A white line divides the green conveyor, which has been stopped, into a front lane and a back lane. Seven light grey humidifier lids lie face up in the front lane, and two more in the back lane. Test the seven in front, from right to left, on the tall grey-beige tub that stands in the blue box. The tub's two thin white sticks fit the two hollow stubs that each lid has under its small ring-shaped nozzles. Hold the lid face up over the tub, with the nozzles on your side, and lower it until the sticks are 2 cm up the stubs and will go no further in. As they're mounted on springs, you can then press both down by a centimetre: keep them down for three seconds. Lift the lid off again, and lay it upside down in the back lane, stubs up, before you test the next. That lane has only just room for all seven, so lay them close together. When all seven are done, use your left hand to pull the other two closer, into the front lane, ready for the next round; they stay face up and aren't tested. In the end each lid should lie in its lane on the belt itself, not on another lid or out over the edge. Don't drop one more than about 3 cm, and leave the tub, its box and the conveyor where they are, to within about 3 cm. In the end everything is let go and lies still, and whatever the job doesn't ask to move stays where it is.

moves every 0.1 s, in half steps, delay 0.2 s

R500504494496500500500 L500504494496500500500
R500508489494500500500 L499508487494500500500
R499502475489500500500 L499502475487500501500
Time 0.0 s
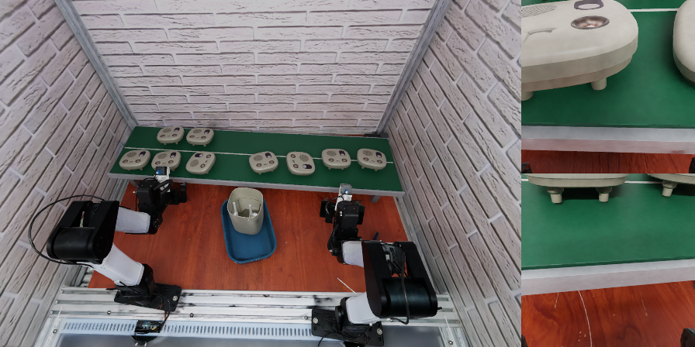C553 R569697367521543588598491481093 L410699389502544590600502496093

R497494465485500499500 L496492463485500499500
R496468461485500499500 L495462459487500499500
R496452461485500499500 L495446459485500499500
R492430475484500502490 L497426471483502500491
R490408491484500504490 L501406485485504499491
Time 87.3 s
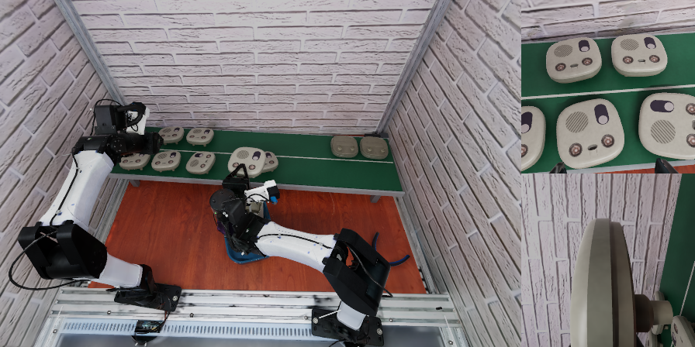C553 R484644362511503599505600496025 L408646397512565575599499486052

R507526446511498517490
R511520472508502516490
R507524484505502513490
R500520489504500509490
R498514490503498507490
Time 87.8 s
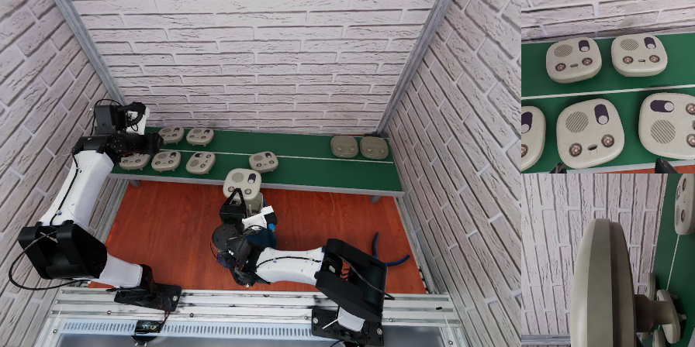C553 R482653349508499600503600500025 L408646397512565575599499486052

R498504488503498507490
R498498490502498506490
R498496490502498506490
R498496488502496506490
R498496488502498506490
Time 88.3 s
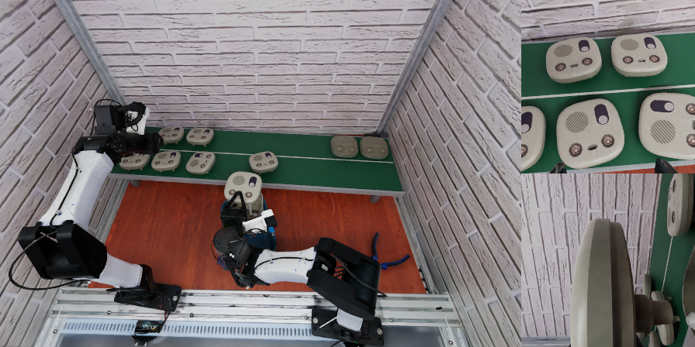C553 R482656349508499600502600501025 L408646397512565575599499486052

R498496488502496506490
R498494490
R500496496
R499494498
R500492500
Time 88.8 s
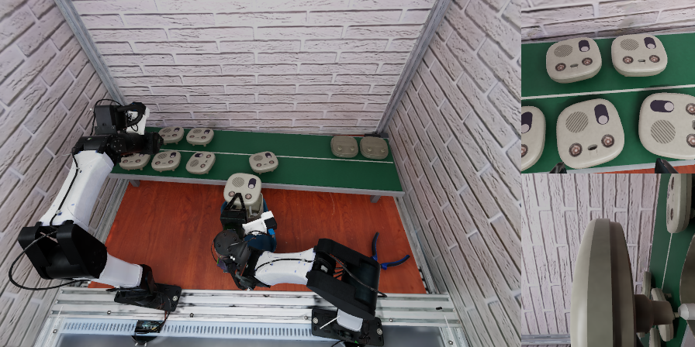C553 R482656348507499600501600501025 L408646397512565575599499486052

R500494500
R500494500
R502494499
R502494499
R502494499
R502496499
R502496499
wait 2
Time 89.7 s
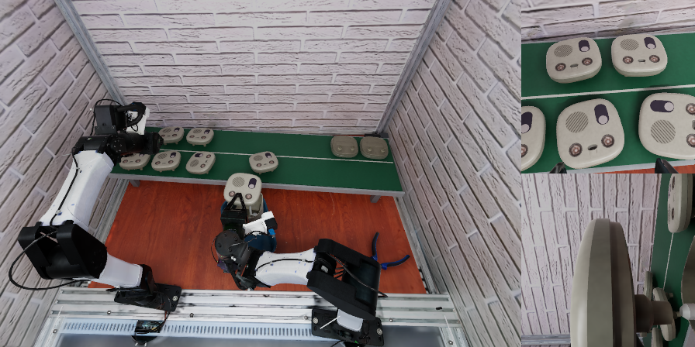C553 R482656348507499600500600501025 L408646397512565575599499486052

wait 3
R500504500
R498508501
R498512501
R498516501
R498522501
R496528501
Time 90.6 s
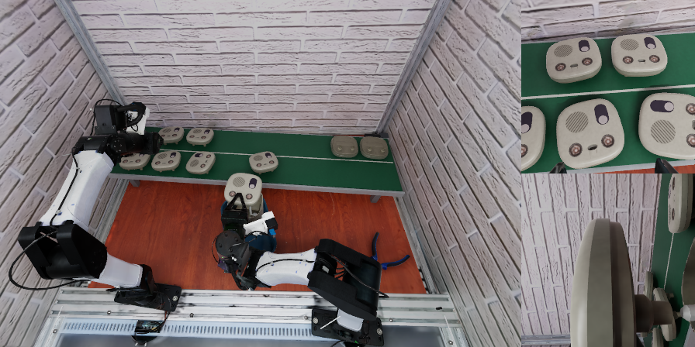C553 R483656347507498600500600502025 L408646397512565575599499486052

R494536502
R493544503
R493548503
R493546503
R494542502
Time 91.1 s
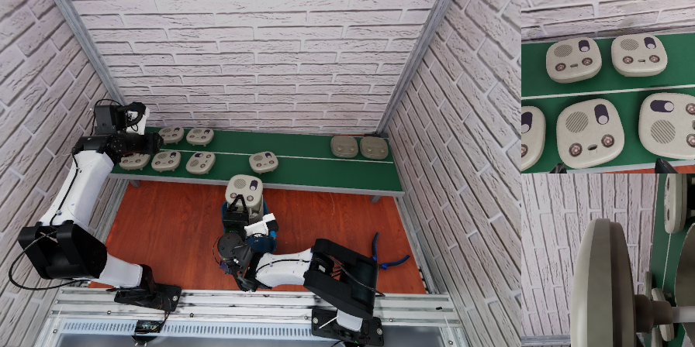C553 R483659347507498600499600502025 L408646397512565575599499486052

R494542502
R494534502
R494528502
R495528504
R495528504498498494490
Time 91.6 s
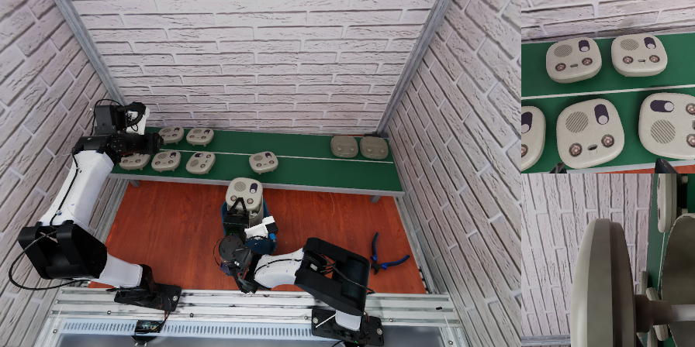C553 R483662347507498600497600503025 L408646397512565575599499486052

R494530502497498493490
R494528502497498493490
R496524501497498493490
R496520501497498493490
R496514501497498493490
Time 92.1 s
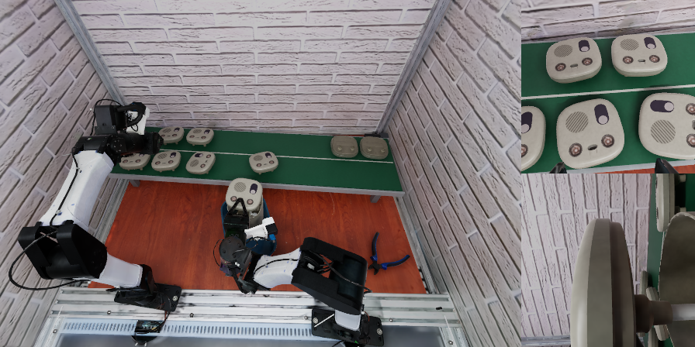C553 R483663347507497600497600503025 L408646397512565575599499486052

R499510503498498494490
R498506501
R498506501
R498504501
hold
